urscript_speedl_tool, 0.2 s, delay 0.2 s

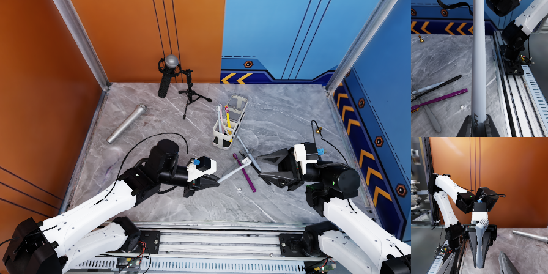R 149 534 245, -99 -17 1, 1 0 100, 42. L 28 644 246, 93 36 -2, -1 -3 -100, 12. Camera 849, 0 85 53, 100 0 0

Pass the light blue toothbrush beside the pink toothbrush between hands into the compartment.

speedl(in_tool([0.000, 0.000, 0.000, 0.00, 0.00, 0.00]), a=5) # right
rq_move(138) # right
speedl(in_tool([-0.004, -0.003, 0.002, 0.00, -0.02, -0.02]), a=5) # left
rq_move(255) # left
